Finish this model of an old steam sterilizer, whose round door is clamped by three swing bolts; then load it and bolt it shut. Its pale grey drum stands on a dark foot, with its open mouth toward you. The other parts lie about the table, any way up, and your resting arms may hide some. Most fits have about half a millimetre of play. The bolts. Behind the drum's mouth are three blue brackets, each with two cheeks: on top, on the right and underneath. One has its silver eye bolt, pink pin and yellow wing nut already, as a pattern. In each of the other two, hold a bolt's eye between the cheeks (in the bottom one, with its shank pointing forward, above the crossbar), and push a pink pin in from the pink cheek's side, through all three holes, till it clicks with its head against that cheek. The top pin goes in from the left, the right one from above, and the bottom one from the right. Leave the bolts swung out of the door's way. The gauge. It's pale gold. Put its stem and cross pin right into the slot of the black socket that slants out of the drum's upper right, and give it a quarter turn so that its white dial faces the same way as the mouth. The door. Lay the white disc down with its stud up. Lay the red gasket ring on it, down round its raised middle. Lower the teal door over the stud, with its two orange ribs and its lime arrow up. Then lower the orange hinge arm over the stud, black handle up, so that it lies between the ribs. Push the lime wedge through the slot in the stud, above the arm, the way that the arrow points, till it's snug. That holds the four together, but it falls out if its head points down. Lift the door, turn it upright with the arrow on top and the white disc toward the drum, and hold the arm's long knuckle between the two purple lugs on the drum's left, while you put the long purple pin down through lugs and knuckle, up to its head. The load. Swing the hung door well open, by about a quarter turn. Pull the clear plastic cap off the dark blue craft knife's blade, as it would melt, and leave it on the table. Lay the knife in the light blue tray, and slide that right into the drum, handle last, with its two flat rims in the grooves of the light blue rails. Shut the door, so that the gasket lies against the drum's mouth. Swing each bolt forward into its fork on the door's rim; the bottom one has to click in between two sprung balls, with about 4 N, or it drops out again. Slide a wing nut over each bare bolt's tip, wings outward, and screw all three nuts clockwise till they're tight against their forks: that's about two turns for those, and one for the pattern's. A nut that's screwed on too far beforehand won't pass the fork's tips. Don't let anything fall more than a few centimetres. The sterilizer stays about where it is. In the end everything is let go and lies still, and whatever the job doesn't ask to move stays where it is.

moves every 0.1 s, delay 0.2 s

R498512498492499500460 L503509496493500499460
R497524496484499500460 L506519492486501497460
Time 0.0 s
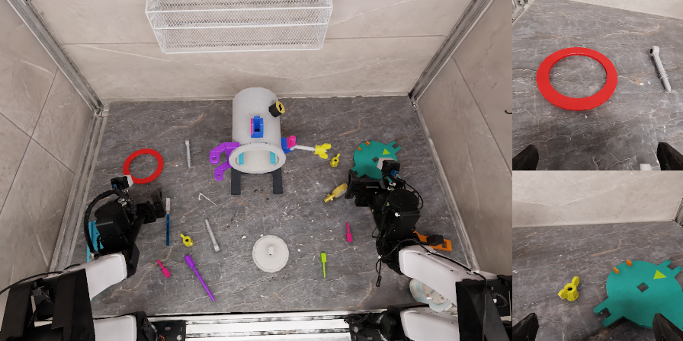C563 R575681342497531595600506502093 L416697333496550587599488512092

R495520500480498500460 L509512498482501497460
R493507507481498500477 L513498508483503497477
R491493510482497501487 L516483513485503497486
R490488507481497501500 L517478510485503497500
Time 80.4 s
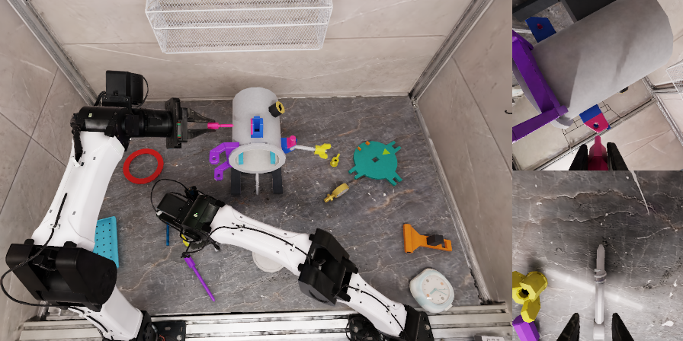C563 R465700304491598516591501541027 L473636349586544527498450587013

R499517503500500500500
R498514504
R499512503500500500500
R500514503499500499500
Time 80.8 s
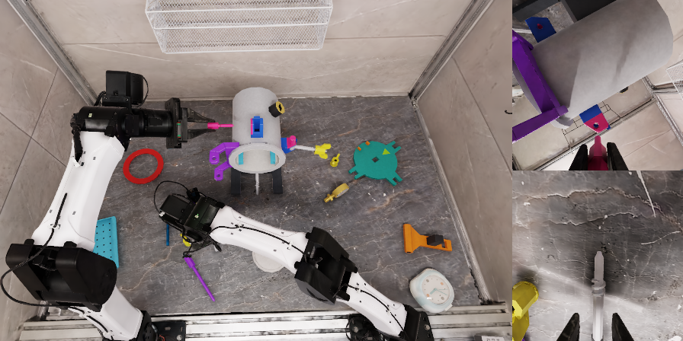C563 R466704304492598516591501541027 L473636349586544527498450587013

R502516502
R502515502
R501512501
R500508502
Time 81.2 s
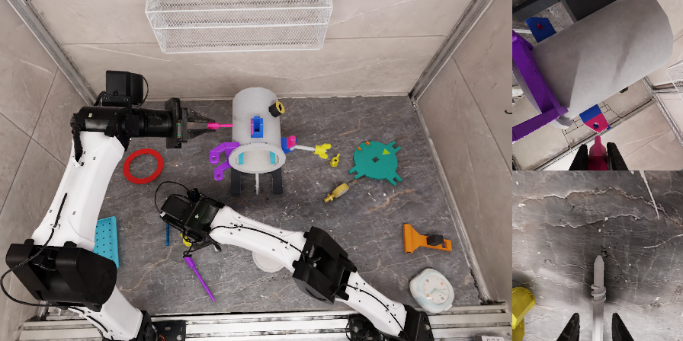C563 R466706305492598516591501541027 L473636349586544527498450587013

R499507501
R499507501
R500507501
R500507501
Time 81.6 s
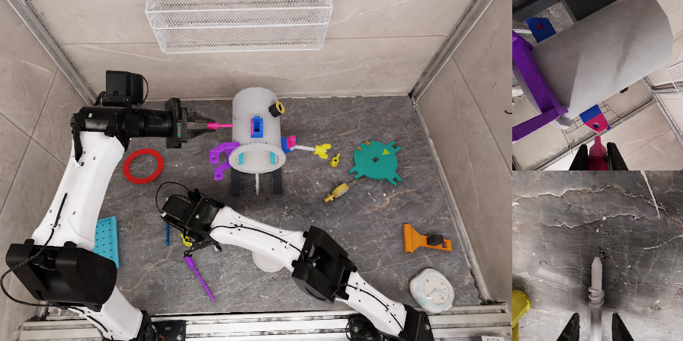C563 R466707305492598516591501541027 L473636349586544527498450587013

R500505500
R500503500
hold
hold
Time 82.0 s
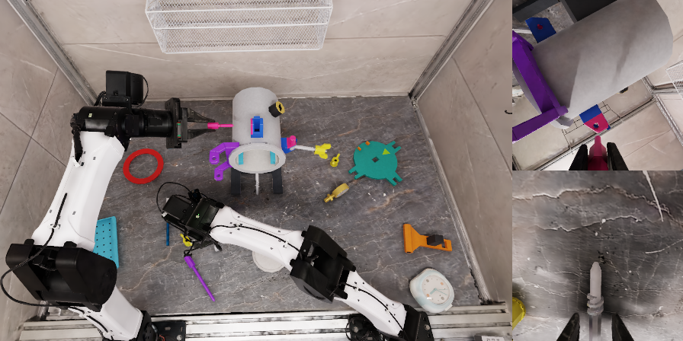C563 R466709305492598516591500541027 L473636349586544527498450587013

hold
R500500499499500499473
R500500499499500499473
R500499499499500500491
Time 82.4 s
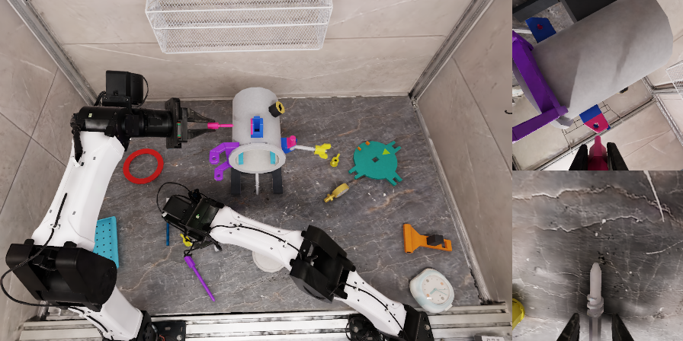C563 R466709305492598516591500541018 L473636349586544527498450587013

R500499499500500500493
R500499499500500500493
R500499499500500500493
R501494500501500499493
R503489501
R498477503506500501493
R492466506510500504493
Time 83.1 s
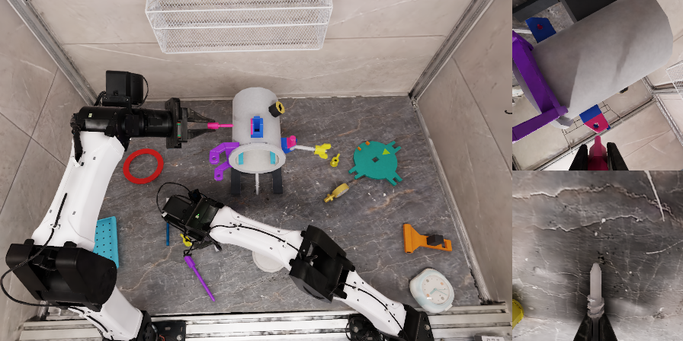C563 R466709305493599516591500541008 L473636349586544527498450587013

R488452504517500507493
R486439502522500510493
R485422493526499513493
R487430496522500513493
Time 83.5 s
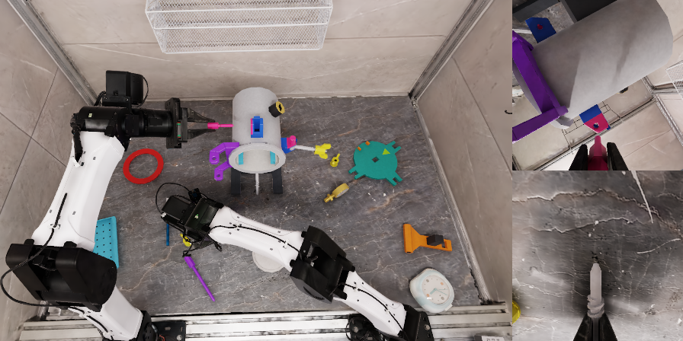C563 R467707306494598520591496542008 L473636349586544527498450587013

R488427496523501515493
R494429503525503516493
R500426506528503516493
R502418520530504517493
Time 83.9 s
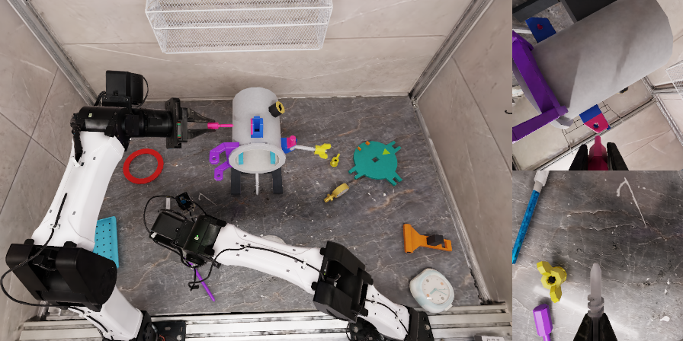C563 R463692300485592536589497546008 L473636349586544527498450587013

R497429521525504516493
R500428530526505515493
R508429534526506513493
R515424537529507512493
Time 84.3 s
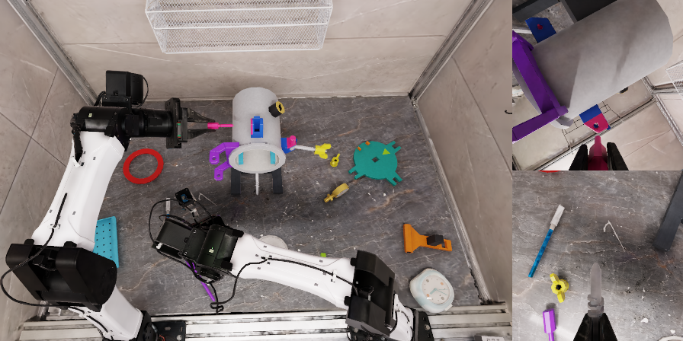C563 R464677303476581554590497544008 L473636349586544527498450587013

R513432530524507511493
R516425530525508512493
R520422529526509512493
R527416529528511513493
